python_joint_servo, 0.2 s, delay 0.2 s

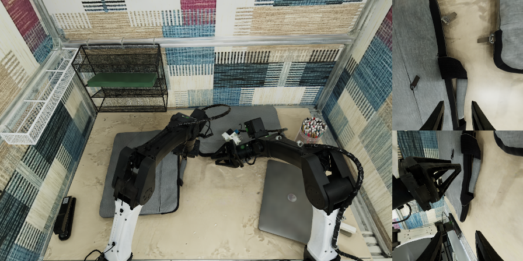R joints 19 112 74 -19 -61 36, 364 -24 119, -4 91 -41, -1 -41 -91, 40. L joints -31 127 111 -66 -14 -21, 422 103 80, 24 15 -96, -12 -98 -18, 36. Camera -124 40 876, 64 1 -77, -1 -100 -3
right.servo_j([0.334, 1.959, 1.297, -0.338, -1.062, 0.635])
right.gripper.move(0.040)
left.servo_j([-0.537, 2.218, 1.945, -1.155, -0.252, -0.375])
left.gripper.move(0.036)

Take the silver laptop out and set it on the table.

right.servo_j([0.334, 1.959, 1.297, -0.338, -1.062, 0.633])
left.servo_j([-0.535, 2.233, 1.860, -1.050, -0.249, -0.368])
left.gripper.move(0.035)
